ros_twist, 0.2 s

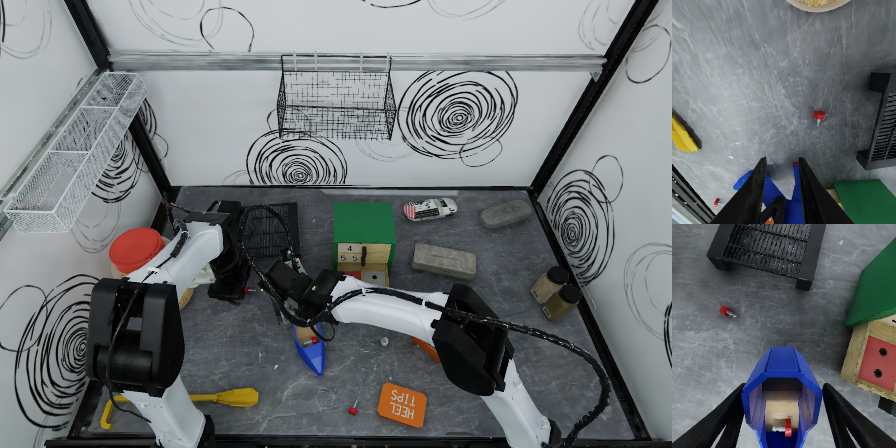R 313 134 87, 53 19 -83, 36 -93 2, 76. L 315 272 103, 3 2 -100, 100 -9 3, 34. Camera -117 58 861, 64 -1 -76, 0 -100 1

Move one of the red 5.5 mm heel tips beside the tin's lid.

right_twist: {linear: {x: -0.042, y: -0.028, z: 0.092}, angular: {x: -0.04, y: 0.02, z: 0.00}}
right_gripper: {position: 0.076}
left_twist: {linear: {x: 0.193, y: -0.023, z: -0.066}, angular: {x: -0.04, y: -0.05, z: -0.03}}
left_gripper: {position: 0.034}
